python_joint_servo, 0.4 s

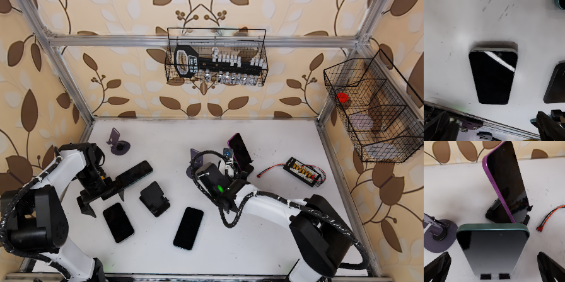R joints 46 94 58 -15 45 38, 354 -100 128, 82 -15 -56, -16 -99 3, 93. L joints 6 96 70 -78 7 -28, 239 313 88, -21 -14 -97, 60 -80 -1, 92. Camera -121 -51 883, 63 1 -77, 1 -100 0
right.servo_j([0.805, 1.649, 1.007, -0.264, 0.787, 0.671])
right.gripper.move(0.093)
left.servo_j([0.109, 1.673, 1.220, -1.367, 0.125, -0.494])
left.gripper.move(0.092)

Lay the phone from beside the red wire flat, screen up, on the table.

right.servo_j([0.769, 1.677, 0.979, -0.163, 0.735, 0.616])
left.gripper.move(0.093)
